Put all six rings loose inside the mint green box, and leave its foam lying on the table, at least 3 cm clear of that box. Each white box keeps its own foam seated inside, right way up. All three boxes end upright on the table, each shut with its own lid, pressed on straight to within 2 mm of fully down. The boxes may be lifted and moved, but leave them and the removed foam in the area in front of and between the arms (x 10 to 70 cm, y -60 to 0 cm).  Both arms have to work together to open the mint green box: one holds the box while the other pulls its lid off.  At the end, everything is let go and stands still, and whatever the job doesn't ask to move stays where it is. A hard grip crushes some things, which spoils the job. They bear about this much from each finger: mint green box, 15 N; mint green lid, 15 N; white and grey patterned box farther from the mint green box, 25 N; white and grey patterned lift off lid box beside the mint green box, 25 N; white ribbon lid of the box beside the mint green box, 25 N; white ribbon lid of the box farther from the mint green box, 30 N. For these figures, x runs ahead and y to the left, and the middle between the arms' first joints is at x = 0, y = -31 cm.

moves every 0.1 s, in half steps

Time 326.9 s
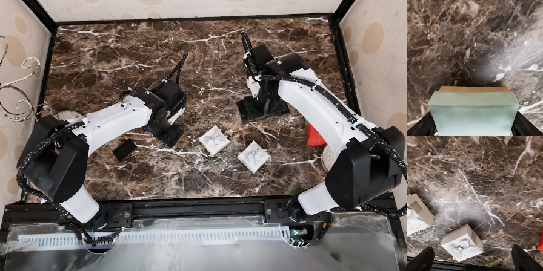C573 R541675319500600500597500526090 L467699310500600498583499444081

L498532500
L498532500
L498530500
L498530500
L498530500
L498530500
L498530500
L498530500500504502515
L498530500500504502515
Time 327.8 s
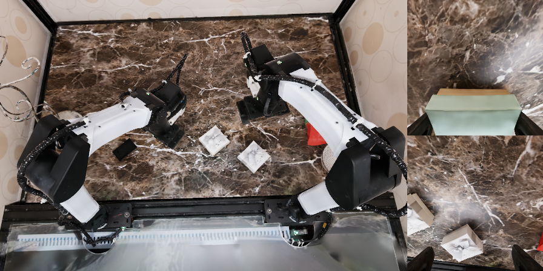C573 R541675319500600500597500526090 L467701310500600498583499444090

L498524502500504502509
L504506509
L504500509
L504500509
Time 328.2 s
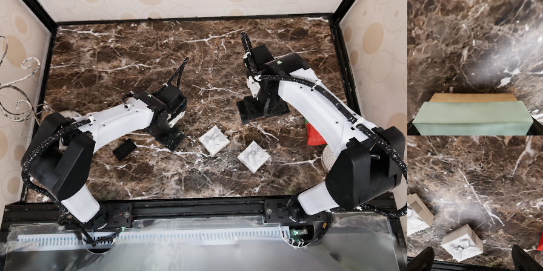C573 R541675319500600500597500526090 L466703309499600497582499443095

L504478507
L504458507
L501438506
L497424503
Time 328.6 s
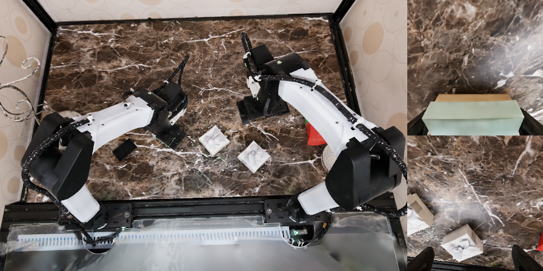C573 R541675319500600500597500526090 L468700311500600499582499442095

L474422502500490502500
L454426504500482502500
L412422511500468502500
L381416518500456502500
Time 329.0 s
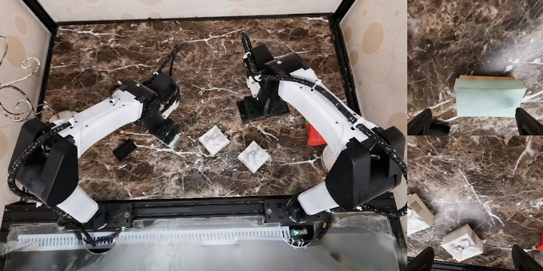C573 R541675319500600500597500526090 L461692313500600499586499449095

L369412520500450502500
L374414515500452502500
L395424508498460502500
L413434503498466500500
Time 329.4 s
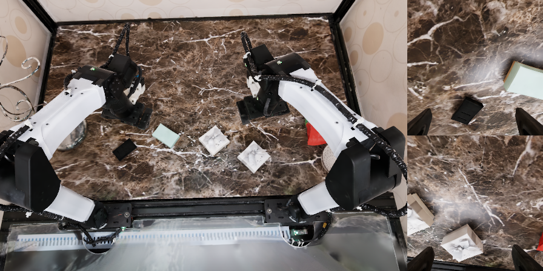C573 R541675319500600500597500526090 L442683319501600500596499472095

L436444497498474500500
L452452494498480500500
L473460489498488500500
L485466489500492500500
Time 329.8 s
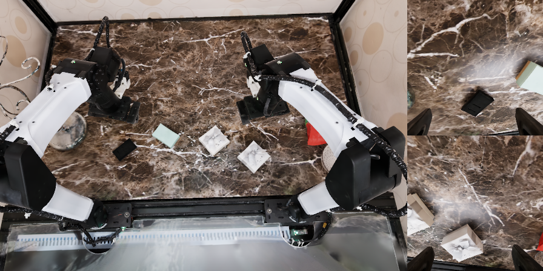C573 R541675319500600500597500526090 L435679320500600499598499480095

L492470490
L494472489
L494472491
L494472493
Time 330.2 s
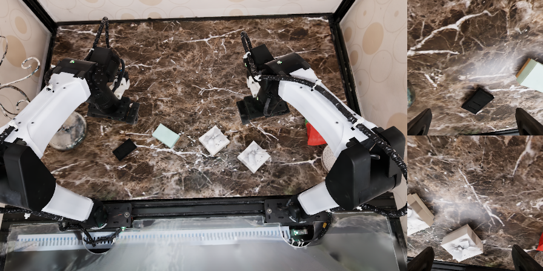C573 R541675319500600500597500526090 L435678319500600498598499480095

L495474495
L495484497
L497496497
hold
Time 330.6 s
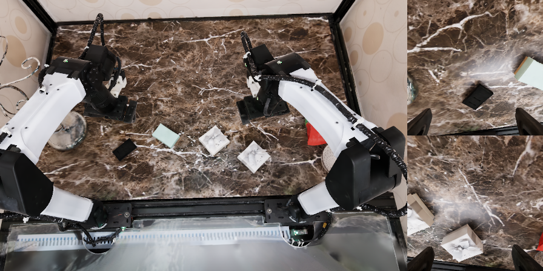C573 R541675319500600500597500526090 L434675318501600499598499482095

hold
hold
hold
hold
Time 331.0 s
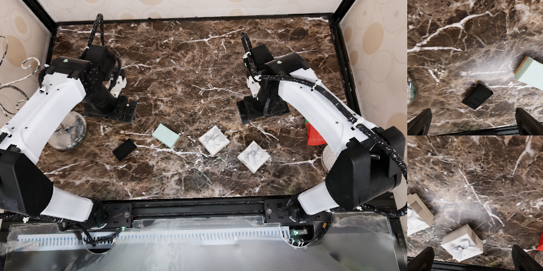C573 R541675319500600500597500526090 L434675318501600499598499483095

hold
hold
hold
hold
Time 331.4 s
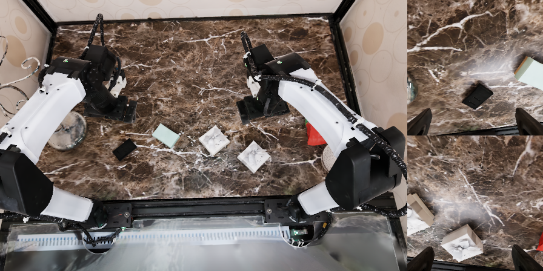C573 R541675319500600500597500526090 L434675318501600499598499483095

hold
hold
hold
hold
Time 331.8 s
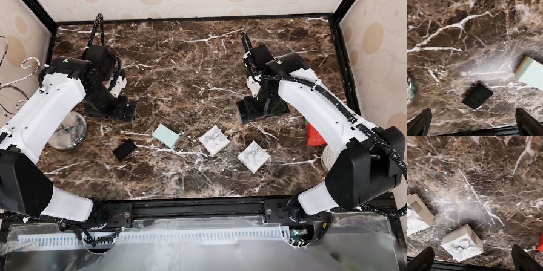C573 R541675319500600500597500526090 L434675318501600499598499483095

done
